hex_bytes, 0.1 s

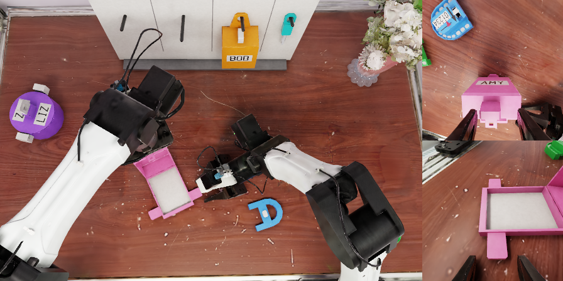R -10 846 87, -79 47 -38, -42 3 91, 44. L -131 705 173, -8 99 12, 90 2 43, 45. Camera 859, 1 97 24, 100 -1 0

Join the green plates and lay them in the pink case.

84B7886FC8008008001E183978075B8197F69005B8
